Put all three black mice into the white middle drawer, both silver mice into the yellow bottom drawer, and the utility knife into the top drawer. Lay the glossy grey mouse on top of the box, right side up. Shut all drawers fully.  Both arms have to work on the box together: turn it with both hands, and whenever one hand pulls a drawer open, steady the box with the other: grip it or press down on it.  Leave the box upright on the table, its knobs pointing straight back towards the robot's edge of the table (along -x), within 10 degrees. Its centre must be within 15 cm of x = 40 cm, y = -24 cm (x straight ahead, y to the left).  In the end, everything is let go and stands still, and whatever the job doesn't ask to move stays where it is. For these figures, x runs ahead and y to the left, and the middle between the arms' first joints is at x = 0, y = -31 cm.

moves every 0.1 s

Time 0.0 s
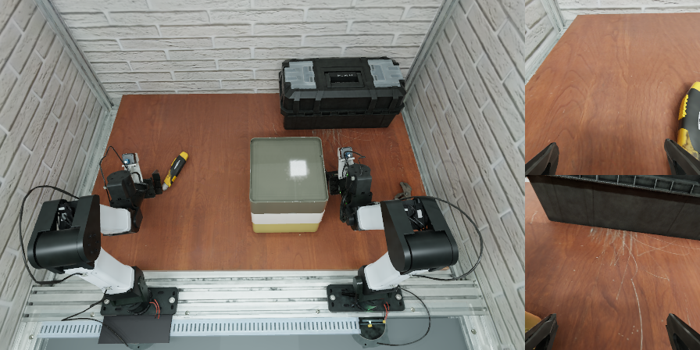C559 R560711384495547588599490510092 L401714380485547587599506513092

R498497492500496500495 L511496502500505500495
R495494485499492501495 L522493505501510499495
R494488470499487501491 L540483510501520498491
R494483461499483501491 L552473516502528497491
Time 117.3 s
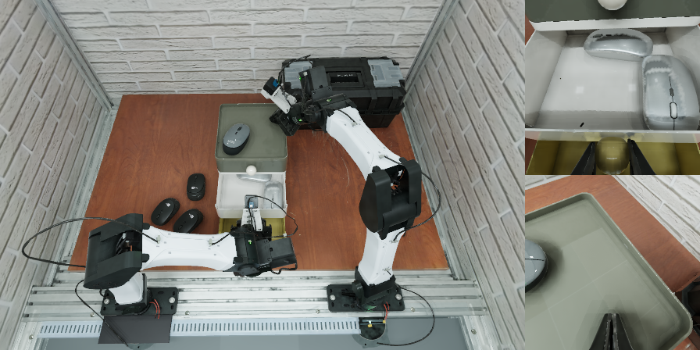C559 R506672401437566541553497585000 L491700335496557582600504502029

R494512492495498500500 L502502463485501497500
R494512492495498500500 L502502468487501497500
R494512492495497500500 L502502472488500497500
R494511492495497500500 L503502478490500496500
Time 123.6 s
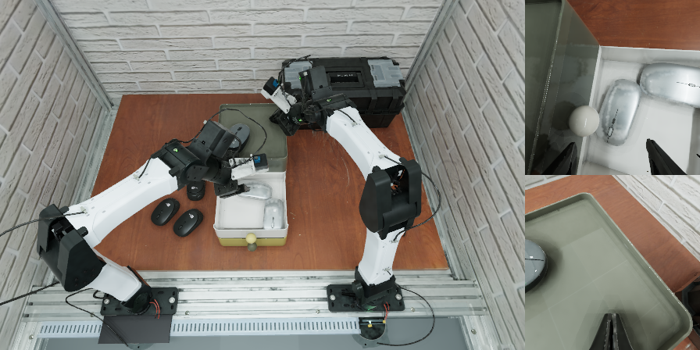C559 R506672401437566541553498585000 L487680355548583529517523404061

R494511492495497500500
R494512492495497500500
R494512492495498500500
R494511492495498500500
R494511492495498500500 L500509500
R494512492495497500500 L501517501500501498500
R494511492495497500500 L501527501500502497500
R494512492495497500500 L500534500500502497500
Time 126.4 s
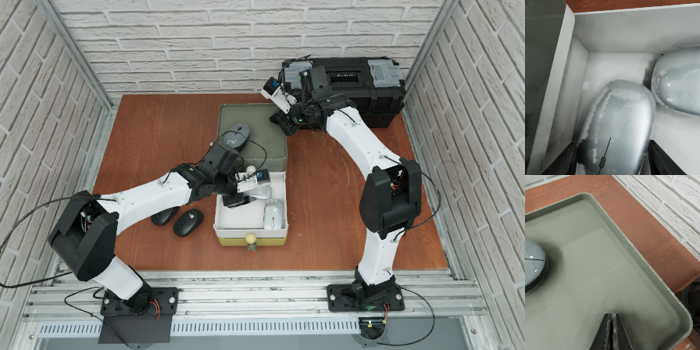C559 R506672401437566541553498585000 L491701359554579529516525404061

R494512492495498500500 L499502499
R494512492495497500500 L499501499
R494512492495497500500 L499501499
R494512492495497500500 L499501499
R494512492495498500500
R494511492495498500500
R494511492495498500500
R494512492495497500500
R494512493495497500500
R494512492495497500500
R494511492495498500500 L498501495
R494512492495498500500 L497501492
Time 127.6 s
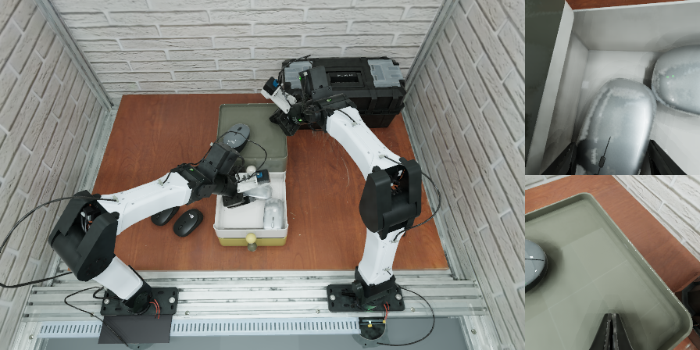C559 R506672401437566541553498585000 L490702359554579529516525404061

R494511492495498500500 L495501489
R494512492495497500500 L493501485
R494512492495497500500 L492500482
R494512492495497500500 L492501481
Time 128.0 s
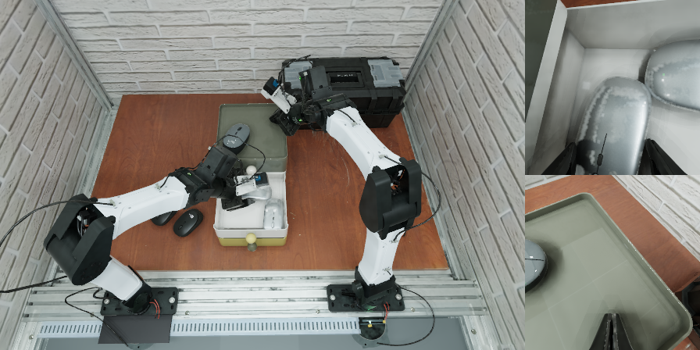C559 R506672401437566541553498585000 L490702357554578531516526405061

R494512492495498500500 L492501480
R494511492495498500500 L491501480
R494511492495498500500 L491501480497501501500
R494512492495497500500 L491502480497501501500
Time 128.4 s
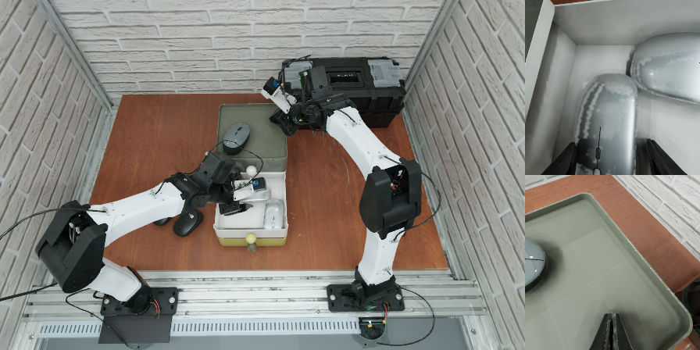C559 R506672401437566541553498585000 L488702353555578531517526405061

R494512493495497500500 L491502480497501501500
R494512492495497500500 L491502479497501501500
R494512492495498500500 L491502479497501501500
R494511492495498500500 L491503479497501502500
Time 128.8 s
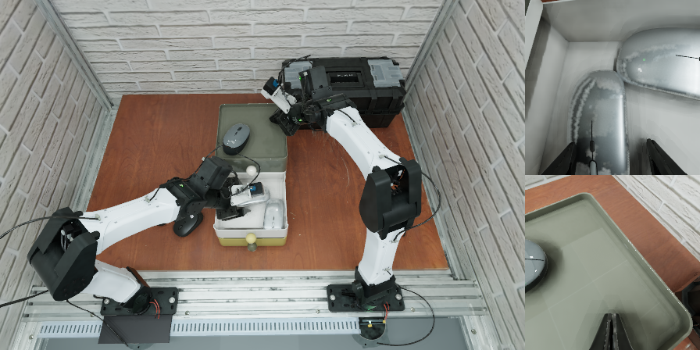C559 R506672401437566541553498585000 L487701350555578531516526405061

R494512492495498500500 L492503483497500502500
R494512492495497500500 L494502488497500502500
R494512493495497500500 L495493493
R494511492495497500500 L495485494
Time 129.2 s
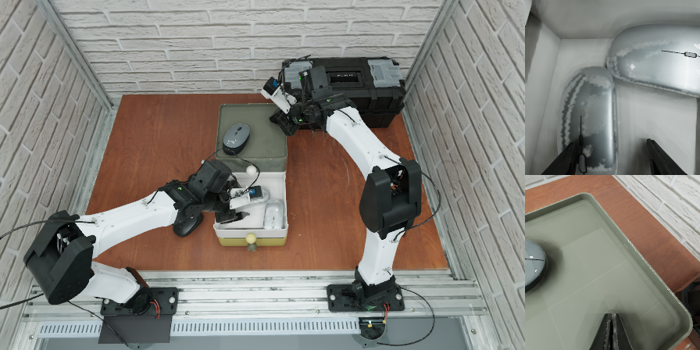C559 R506672401437566541553498585000 L486702347554579530516525404061

R494512492495498500500 L497474496494498502516
R494512492495498500500 L501463499492496501516
R494511492495498500500 L508453504487492500509
R494512492495497500500 L510454503481489501500
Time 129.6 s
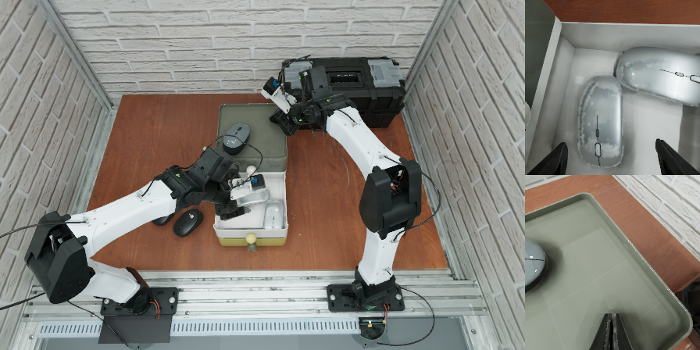C559 R506672401437566541553498585000 L488691349552581526520518404077

R494512493495497500500 L508466499477488503500
R494511492495497500500 L502475494477489504500
R494511492495498500500 L496487490482492503500
R494511492495498500500 L495492491489496501500
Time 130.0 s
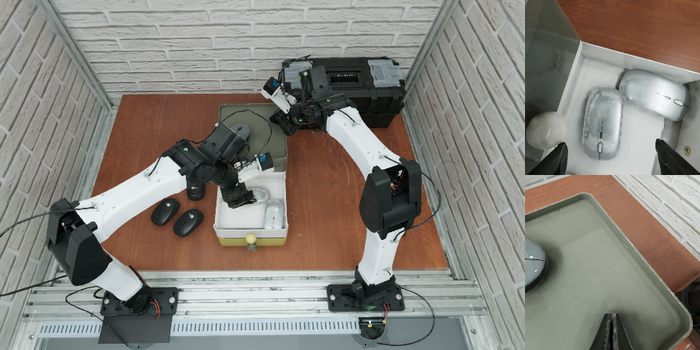C559 R506672401437566541553498585000 L490684350547587517530502405077

R494511492495498500500 L495497493493498500500
R494511492495497500500 L498495496496499499500
R494512492495497500500 L500493499
R494512492495497500500 L501493500
